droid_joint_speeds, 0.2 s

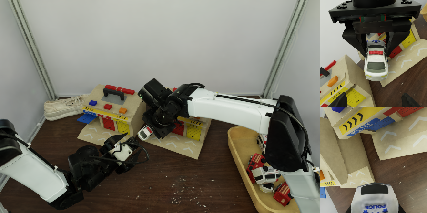R joints 55 127 116 -47 13 95, 354 32 147, 48 28 -83, -56 -63 -54, 39. L joints -54 97 22 70 -18 34, 282 104 141, 81 -58 -10, -52 -63 -58, 65. Camera -177 16 669, 78 -1 -63, -1 -100 0

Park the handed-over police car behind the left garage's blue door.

[0.00, 0.03, 0.07, -0.05, -0.01, 0.00, 1.00, 0.00, 0.02, 0.00, 0.03, 0.00, 0.00, 0.26]
